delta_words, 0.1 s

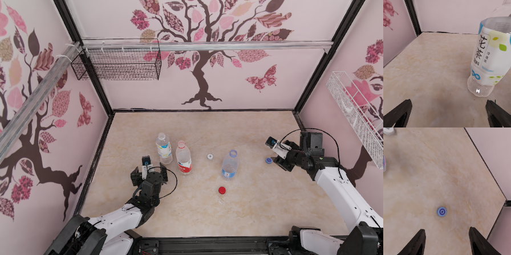R 353 705 463, -22 72 66, 57 -45 68, 57. L -193 767 432, -24 33 91, 97 6 23, 93. Camera 874, -1 76 65, 100 1 0

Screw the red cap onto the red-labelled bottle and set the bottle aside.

R left 14 up 13 near 29 tipnear 2 ccw 14 tipright 6 close 1 L right 9 down 4 near 20 ccw 2 tipleft 2
